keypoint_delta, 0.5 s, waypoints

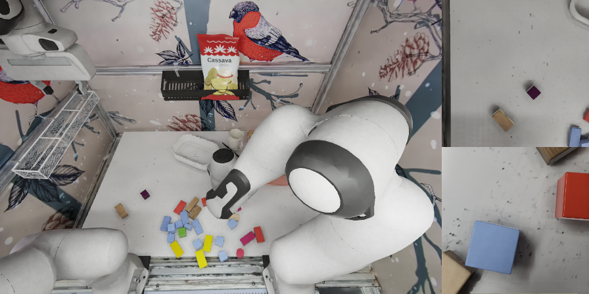R 4 781 389, -1 100 0, -43 0 90, 57. L -414 302 456, 0 100 -3, 100 0 -1, 78. Camera 881, 0 76 65, 100 0 0

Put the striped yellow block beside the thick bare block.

R314504499506500511494500490 L500500500505500500496500500
